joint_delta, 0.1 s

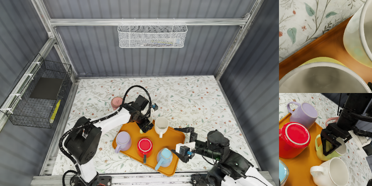R joints 38 23 23 -22 -21 -51, 147 -110 194, 45 82 -35, 76 -15 63, 97. L joints -40 102 70 -32 9 17, 307 19 81, 23 -39 -89, -86 -51 0, 97. Camera -118 60 882, 63 -1 -78, -2 -100 -1

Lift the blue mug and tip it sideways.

R508544544410504523501 L505471503464503504501
